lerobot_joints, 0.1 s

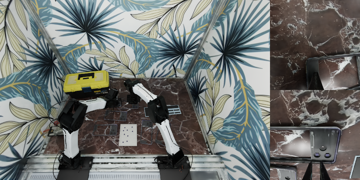R joints 31 138 123 -73 1 31, 408 -54 45, 3 2 -100, 0 -100 -2, 13. L joints -29 117 72 -10 0 -31, 433 68 19, 49 -27 -83, -5 -96 29, 0. Camera -110 -61 878, 62 -1 -78, -1 -100 0
{"right_j1.pos": 30.9, "right_j2.pos": 138.0, "right_j3.pos": 123.0, "right_j4.pos": -72.6, "right_j5.pos": 0.9, "right_j6.pos": 31.4, "right_grip.pos": 14, "left_j1.pos": -28.9, "left_j2.pos": 117.3, "left_j3.pos": 71.8, "left_j4.pos": -9.8, "left_j5.pos": -0.5, "left_j6.pos": -30.8, "left_grip.pos": 0}

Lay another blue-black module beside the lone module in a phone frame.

{"right_j1.pos": 28.5, "right_j2.pos": 125.5, "right_j3.pos": 112.6, "right_j4.pos": -68.1, "right_j5.pos": 1.2, "right_j6.pos": 38.0, "right_grip.pos": 14, "left_j1.pos": -29.0, "left_j2.pos": 117.1, "left_j3.pos": 74.0, "left_j4.pos": -12.8, "left_j5.pos": -0.6, "left_j6.pos": -30.7, "left_grip.pos": 0}
